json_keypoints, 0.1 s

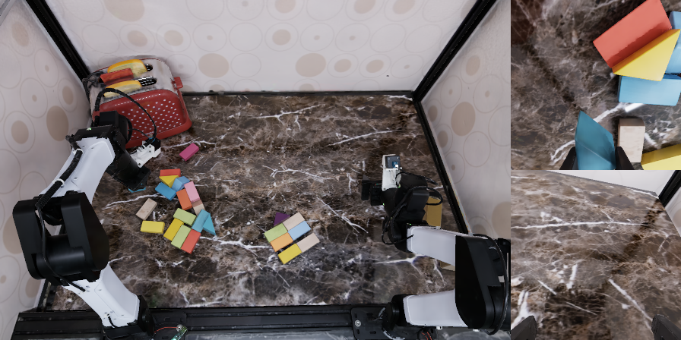R 376 -343 63, 86 -12 -49, -3 -98 19, 93. L 367 354 74, 9 1 -100, -53 -85 -5, 28. Camera -13 44 836, 48 -2 -88, -2 -100 1
{"right": {"points": [272.6, -328.6, 121.4, 377.8, -287.3, 52.1, 374.8, -397.8, 73.1]}, "left": {"points": [356.2, 353.2, 193.5, 354.0, 334.1, 72.7, 379.2, 374.4, 75.2]}}

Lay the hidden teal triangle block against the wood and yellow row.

{"right": {"points": [272.6, -328.6, 121.4, 377.8, -287.2, 52.2, 374.8, -397.9, 73.0]}, "left": {"points": [330.8, 305.9, 216.6, 330.9, 291.2, 96.1, 351.8, 321.1, 98.0]}}
